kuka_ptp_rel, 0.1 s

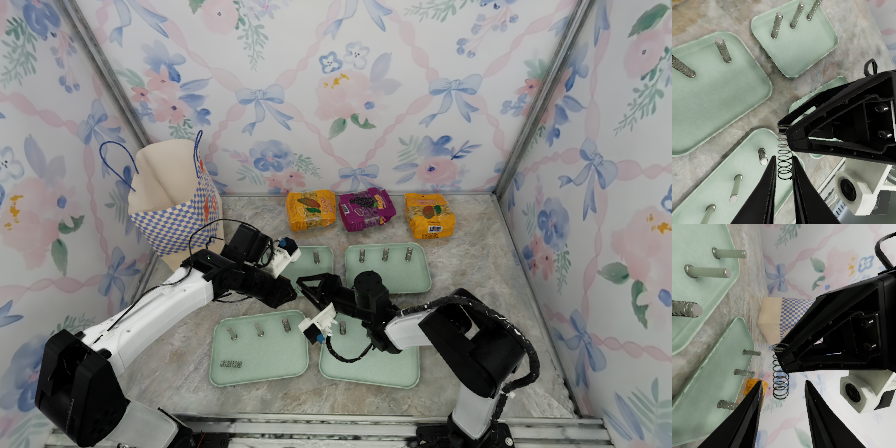R joints 38 101 37 58 -25 -97, 313 33 155, 44 89 -11, 0 13 99, 44. L joints -31 88 71 -45 20 -1, 292 66 158, 19 -52 -83, -60 -73 32, 16. Camera -103 -56 878, 64 1 -76, -3 -100 -3

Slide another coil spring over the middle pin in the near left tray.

R: PTP_REL {A1 0.01, A2 -0.04, A3 0.09, A4 -0.09, A5 0.03, A6 0.00}
R: GRIP(44.7)
L: PTP_REL {A1 0.00, A2 0.07, A3 -0.01, A4 0.15, A5 -0.12, A6 -0.20}
L: GRIP(0.0)
